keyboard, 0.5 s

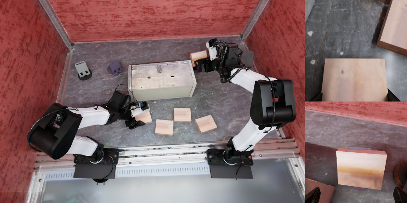R 263 710 607, -33 57 75, 93 5 37, 94. L -68 828 335, 64 75 17, 26 -1 -97, 72. Camera 845, -1 89 46, 100 1 0

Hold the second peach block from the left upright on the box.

R> f1 s1 L> a11 r52 s6 k2 q2 l2 x41
